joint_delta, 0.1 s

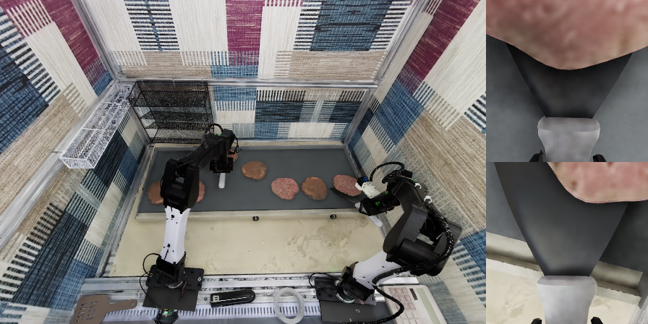R joints -28 92 65 -55 -10 -49, 286 -428 89, 20 8 -98, 36 -93 -1, 31. L joints -17 124 106 -65 -3 -21, 434 183 80, 13 2 -99, 8 -100 -1, 31. Camera -133 55 865, 63 4 -77, 7 -100 1

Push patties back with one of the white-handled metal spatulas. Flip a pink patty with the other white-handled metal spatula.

R478496507476507503469 L500500500500500500469
